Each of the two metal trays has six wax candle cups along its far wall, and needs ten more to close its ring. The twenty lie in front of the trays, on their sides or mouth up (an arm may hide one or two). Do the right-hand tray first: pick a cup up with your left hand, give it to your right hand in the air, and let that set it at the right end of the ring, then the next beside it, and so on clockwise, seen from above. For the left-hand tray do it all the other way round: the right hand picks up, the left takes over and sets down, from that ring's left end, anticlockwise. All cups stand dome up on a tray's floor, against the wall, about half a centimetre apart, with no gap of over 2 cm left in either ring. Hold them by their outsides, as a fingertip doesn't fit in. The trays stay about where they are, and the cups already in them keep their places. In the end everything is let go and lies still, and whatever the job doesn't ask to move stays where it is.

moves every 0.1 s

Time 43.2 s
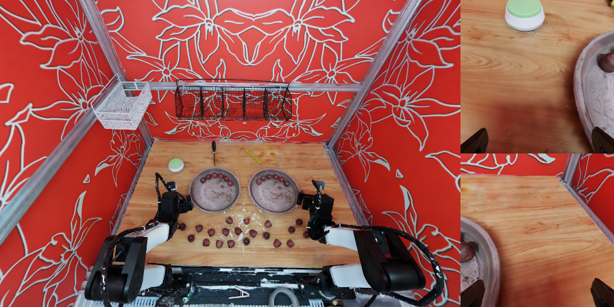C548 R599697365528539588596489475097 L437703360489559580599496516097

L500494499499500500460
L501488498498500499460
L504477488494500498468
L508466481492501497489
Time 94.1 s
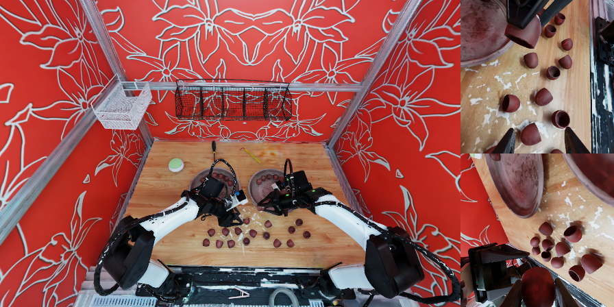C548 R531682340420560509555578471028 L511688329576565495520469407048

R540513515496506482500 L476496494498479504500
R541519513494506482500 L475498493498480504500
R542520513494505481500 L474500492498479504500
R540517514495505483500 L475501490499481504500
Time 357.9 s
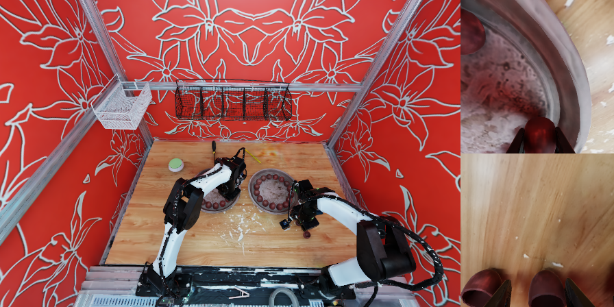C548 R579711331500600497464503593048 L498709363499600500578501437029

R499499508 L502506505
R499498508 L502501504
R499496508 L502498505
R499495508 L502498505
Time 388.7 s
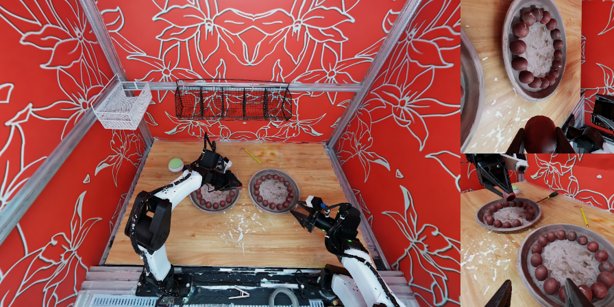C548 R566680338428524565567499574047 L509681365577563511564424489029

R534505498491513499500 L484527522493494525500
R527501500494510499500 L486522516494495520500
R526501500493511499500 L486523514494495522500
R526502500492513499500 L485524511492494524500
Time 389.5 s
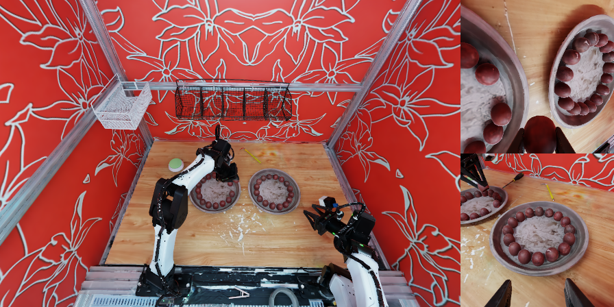C548 R581682338448535578584506554047 L506689378550586512586450498029

R519498504493517498500 L487520501493495522500
R519498504492519498500 L485520498492493524500
R517497504493516499500 L487517498493494520500
R514497503493517499500 L487518495492493521500
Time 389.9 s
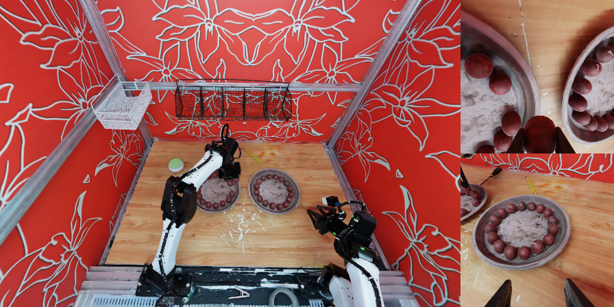C548 R586682338463541583592506538047 L506693381533594511594467501029

R512497504493517499500 L484518492491493521500
R510498503493517499500 L486516495493492521500
R512497503494517499500 L485517492493493520500
R512495504495516498500 L485516490493493519500
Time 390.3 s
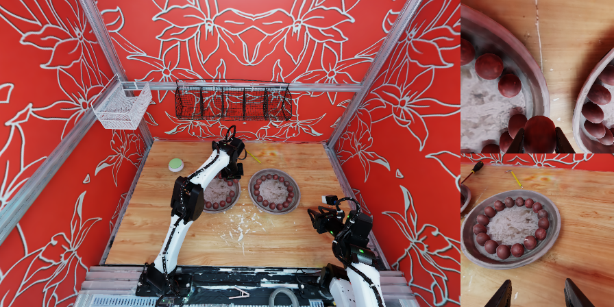C548 R587683338474547584596507526047 L506696383518598510598481504029

R511495504495515498500 L485516490493493518500
R510493504497512499500 L485513491494493515500
R510492503499509499500 L485510490494494512500
R508492503501507499500 L486507490495495509500
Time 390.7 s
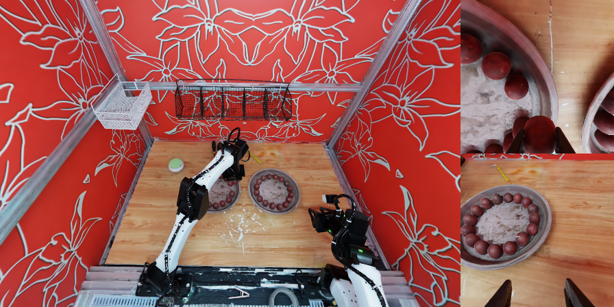C548 R588684338483552584598508516047 L505699382509599508599490507029

R505491503502504499500 L488505492496496507500
R503490504503502499500 L490505493497496506500
R502490504 L491505493497496506500
R502491504 L492505494497497505500
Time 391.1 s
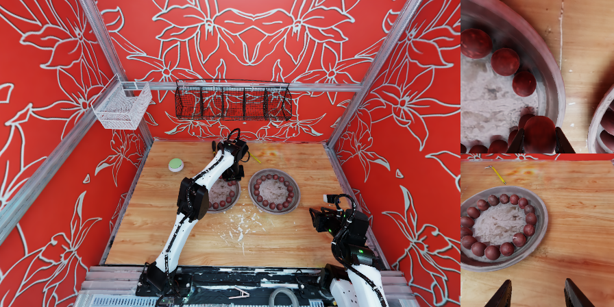C548 R589683338485551584599507514047 L504699381505600507599494510029

R501493503 L495504495497498503500
R500496502 L498503498
R500498502
R500498502
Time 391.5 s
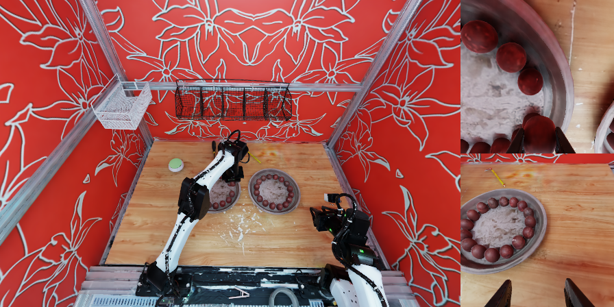C548 R590682339485551585599507513047 L503700380503600504599497511029

R500498501
R500498501
hold
hold
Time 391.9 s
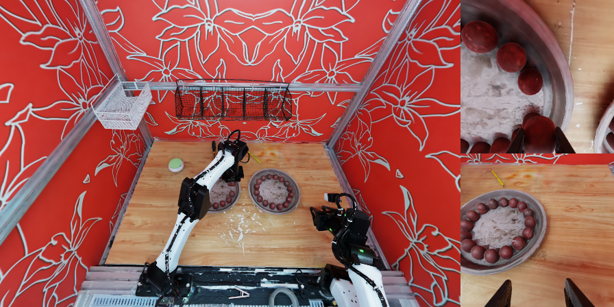C548 R590682339485550585599506513047 L503700381503600505599497511029

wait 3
L499508500499501501500
L498514499498500502500
L497518499497500502500
L497521499496500502500
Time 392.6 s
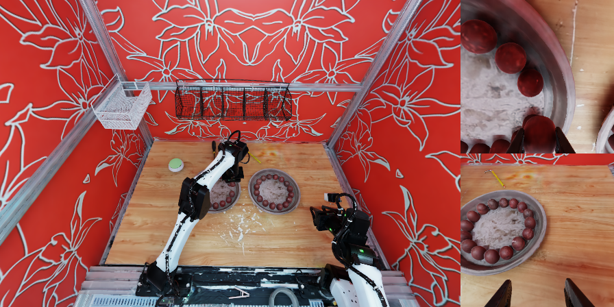C548 R590682339485550585599506513047 L503702380502600503599498511029

L498521499496500502500
L498520499497500502500
L499516500
L499510501499501501500
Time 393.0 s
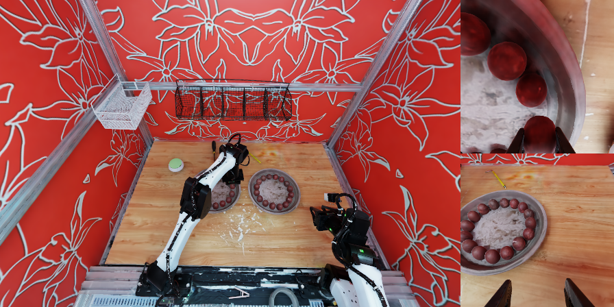C548 R589682339485550585599507514047 L502706380500600501599499511029

L498511501
L498514500498500501500
L498513500
L499511500
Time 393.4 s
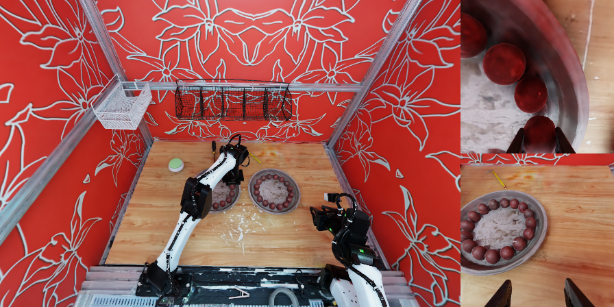C548 R589682339485550585599507514047 L502708380500600500599500511029

L499510500
L498509500
L498508500
L498508499
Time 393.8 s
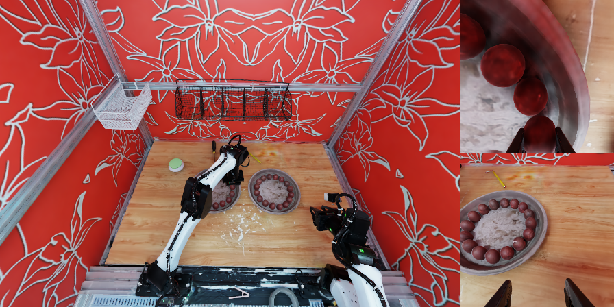C548 R589682339485550585599507514047 L502708380500600500599500511029

L499507499
L499507499
L499504500
L499502500
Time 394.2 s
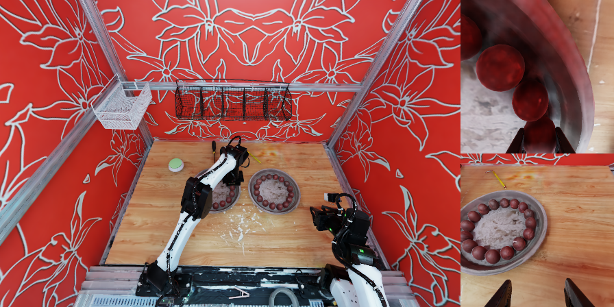C548 R589682339485550585599507514047 L502710380500600499599500511029

hold
hold
hold
hold
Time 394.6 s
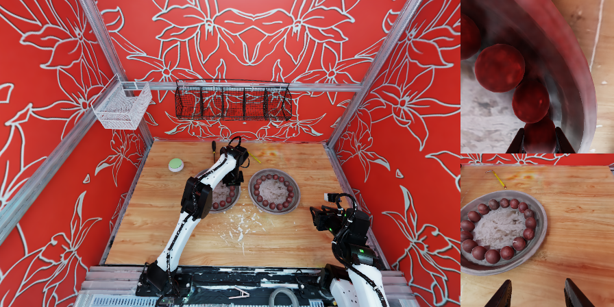C548 R589682339485550585599507514047 L502710380499600499599501511029

L500499500499501500514
L500499500499501500510
L501499499499501500506
L500497499
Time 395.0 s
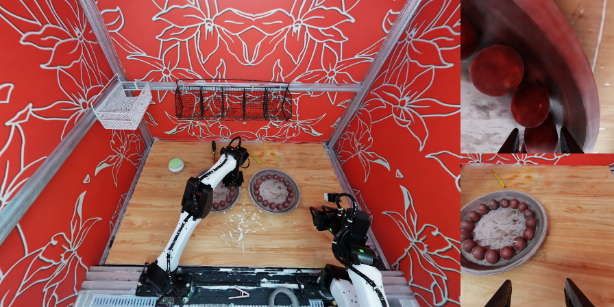C548 R589682339485550585599507514047 L502711380499600498599501511040

L500496500
L501496500
L501497500
L500499499
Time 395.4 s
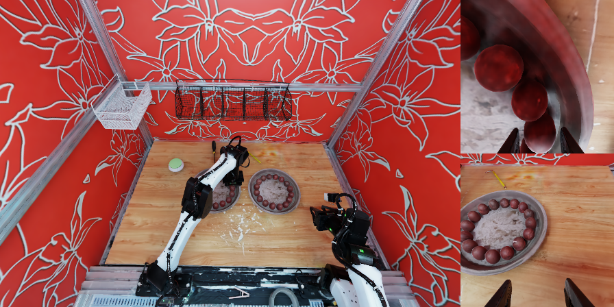C548 R589682339485550585599507514047 L502710380500600499599501510040

L500490499502500499500
L500480500504500498500
L500471500506500497506
L500460501509500496506
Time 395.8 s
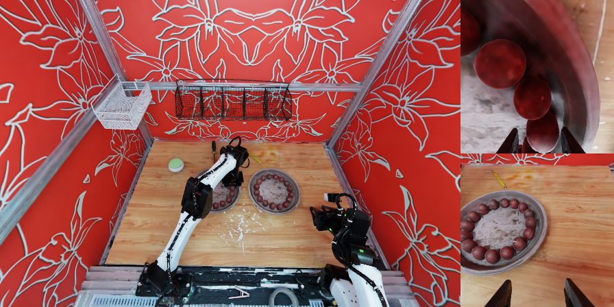C548 R589682339485550585599507514047 L502709379499600498599501510043

L497458500511500496510
L494462500512500496507
L486470496512501497500
L479476493513501498500
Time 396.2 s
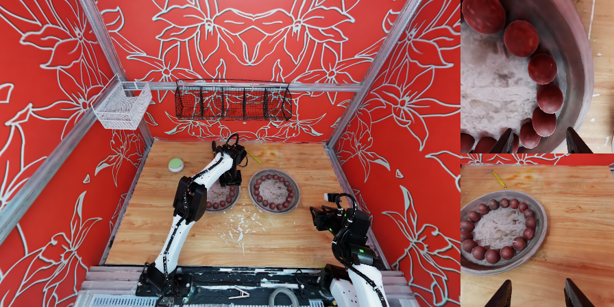C548 R589682339485550585599507514047 L499702374501600501600499509051

L471477491513501499500
L467474493515501499500
L467473495516501498500
L466475493516501499500
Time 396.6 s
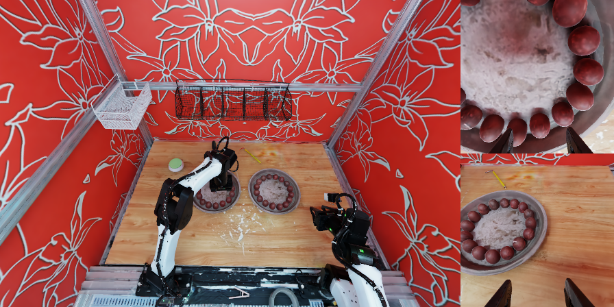C548 R589682339485550585599507514047 L489699368500600505600499509051

L465477491515501499500
L466478491514501499500
L465479490513502499500
L465479489513502500500
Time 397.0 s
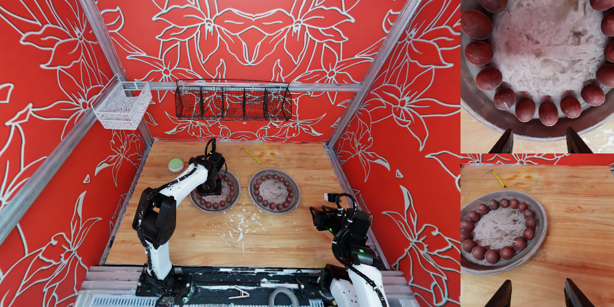C548 R589682339485550585599507514047 L478695361501599512600498508051

L465481487512502500500
L464481486512502501500
L463482486512502501500
L463483485512502501500
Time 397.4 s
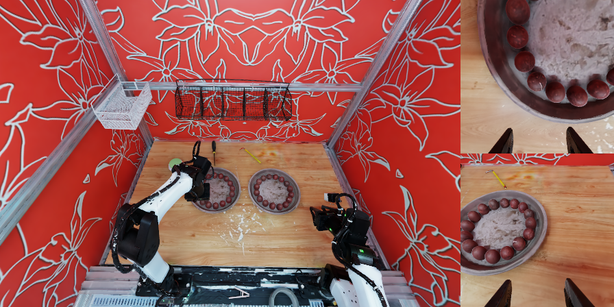C548 R589682339485550585599507514047 L465691353501598518600498507051

L463483485512502501500
L463484484512503502500
L464485484512503502500
L467486484513504502500
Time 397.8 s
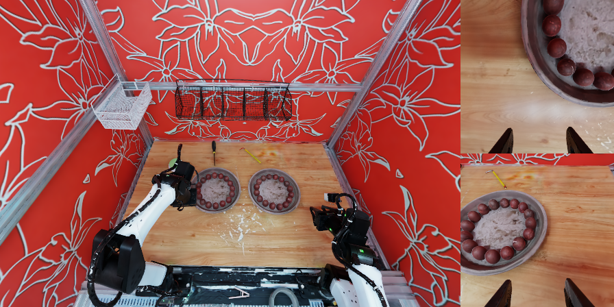C548 R589682339485550585599507514047 L453687346500597525600498506051

L471488487512504502500
L477489490512504501500
L482491494511504501500
L486493496510503501500
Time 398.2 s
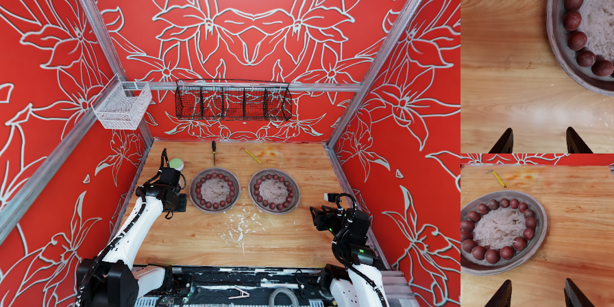C548 R589682339485550585599507514047 L444685341499595531600500504051

L490494498509503500500
L492494500510503500500
L493494501511503500500
L493494501512503501500
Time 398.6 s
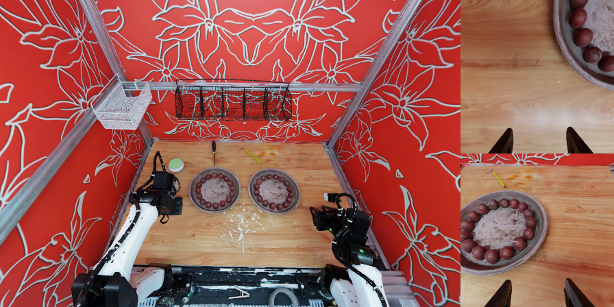C548 R589682339485550585599507514047 L441684339499594534600500503051

L494493502513503501500
L494493503513503501500
L495493505512502500500
L497494507510501500500
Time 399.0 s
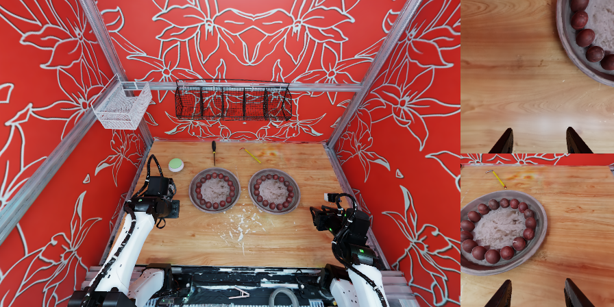C548 R589682339485550585599507514047 L439684337499592540600501501051

L500495508508501500500
L501495508507501500500
L501496507507501500500
L501496507507501499500
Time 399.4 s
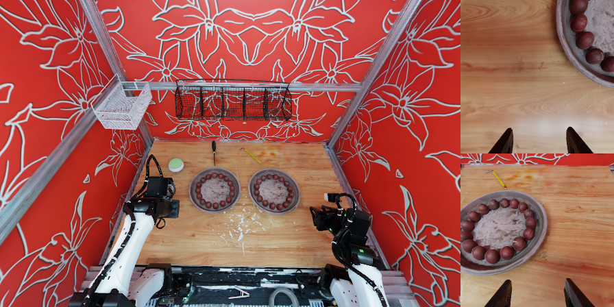C548 R589682339485550585599507514047 L439683337499591542600501500051

L501496506506500499500
L500496505504500499500
L499497503
hold
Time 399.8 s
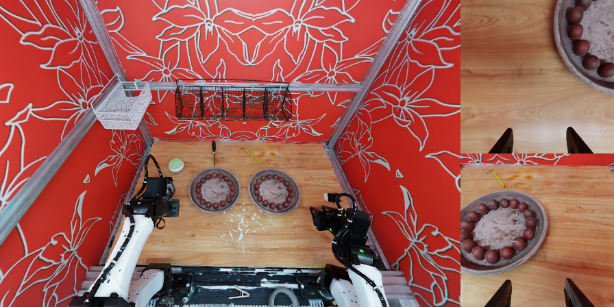C548 R589682339485550585599507514047 L439682339500589546600501500051

hold
hold
hold
hold
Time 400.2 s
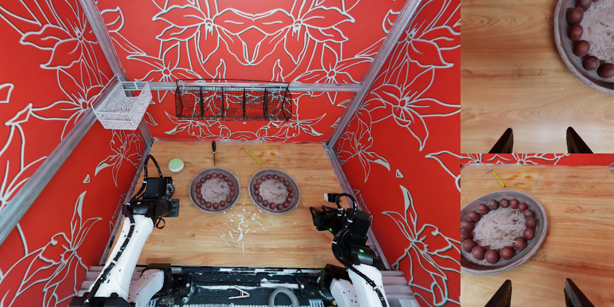C548 R589682339485550585599507514047 L439682339500589546600500500051

hold
hold
hold
hold
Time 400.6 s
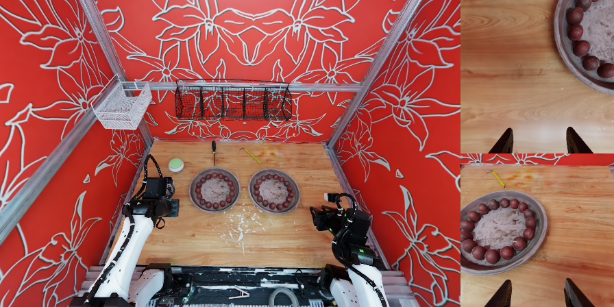C548 R589682339485550585599507514047 L439682339500589546600500500051

hold
hold
hold
hold
